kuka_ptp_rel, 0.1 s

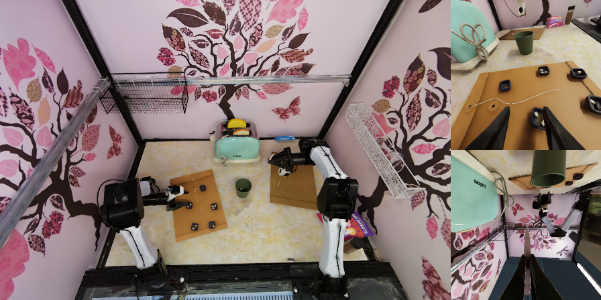R joints 2 137 125 -80 -81 89, 457 -125 217, -3 99 -16, -100 -3 1, 9. L joints 21 113 55 -39 68 106, 320 263 58, 28 -88 -39, -96 -25 -13, 51. Camera -85 39 907, 65 5 -76, 8 -100 0

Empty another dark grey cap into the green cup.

R: GRIP(0.0)
L: PTP_REL {A1 0.30, A2 0.52, A3 0.09, A4 -0.87, A5 -0.14, A6 1.30}
L: GRIP(52.0)
